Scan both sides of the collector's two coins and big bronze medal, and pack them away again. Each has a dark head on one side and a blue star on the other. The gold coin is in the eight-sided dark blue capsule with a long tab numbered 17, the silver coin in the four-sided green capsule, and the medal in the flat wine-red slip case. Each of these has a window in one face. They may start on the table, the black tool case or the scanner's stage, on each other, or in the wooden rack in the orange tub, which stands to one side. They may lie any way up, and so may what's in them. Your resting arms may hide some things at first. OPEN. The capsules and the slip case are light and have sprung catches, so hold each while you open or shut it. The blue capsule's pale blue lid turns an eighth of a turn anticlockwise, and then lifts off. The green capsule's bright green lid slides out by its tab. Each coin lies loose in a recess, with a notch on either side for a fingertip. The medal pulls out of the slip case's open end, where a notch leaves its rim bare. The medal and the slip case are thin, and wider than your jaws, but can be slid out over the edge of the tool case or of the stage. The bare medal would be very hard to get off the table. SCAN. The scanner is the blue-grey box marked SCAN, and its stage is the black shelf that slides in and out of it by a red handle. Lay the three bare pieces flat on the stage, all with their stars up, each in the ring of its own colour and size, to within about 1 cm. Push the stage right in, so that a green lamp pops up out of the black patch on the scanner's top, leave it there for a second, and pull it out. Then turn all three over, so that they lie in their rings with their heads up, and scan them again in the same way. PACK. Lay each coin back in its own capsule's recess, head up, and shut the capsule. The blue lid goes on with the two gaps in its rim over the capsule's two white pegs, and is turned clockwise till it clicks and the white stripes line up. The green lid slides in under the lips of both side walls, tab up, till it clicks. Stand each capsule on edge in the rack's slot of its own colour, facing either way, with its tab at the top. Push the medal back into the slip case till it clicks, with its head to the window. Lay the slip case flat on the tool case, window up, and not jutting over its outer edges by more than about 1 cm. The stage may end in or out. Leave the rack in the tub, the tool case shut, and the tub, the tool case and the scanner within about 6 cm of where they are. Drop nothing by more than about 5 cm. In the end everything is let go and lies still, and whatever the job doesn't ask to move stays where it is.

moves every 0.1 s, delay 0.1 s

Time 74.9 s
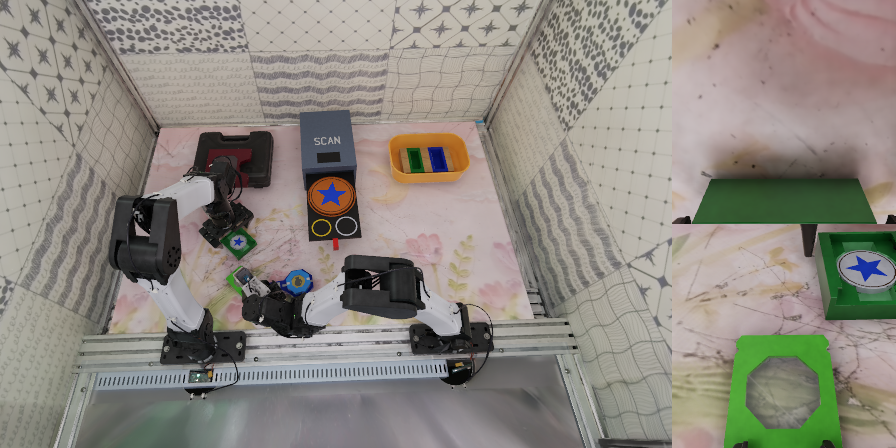C560 R444733332438550560570500572029 L428727372500600503569498572089

R507510499 L501485492498515500500
R505507500 L502491491497522501500
R502504500500499498490 L503491493499526501500
R502504500500499498518 L503490496500528500500
